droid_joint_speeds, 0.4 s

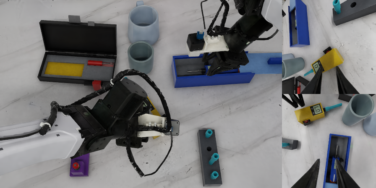R joints 8 128 114 -77 -26 -94, 418 -171 102, -7 44 -90, 98 19 2, 37. L joints -48 99 53 -7 2 51, 280 -12 53, 37 -48 -80, -89 5 -45, 32. Camera 10 -4 703, 47 1 -88, 0 -100 -1

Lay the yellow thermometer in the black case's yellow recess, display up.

[-0.07, 0.16, 0.25, 0.01, 0.17, 0.11, 0.63, -0.09, 0.16, 0.37, -0.50, -0.20, -0.32, 0.52]
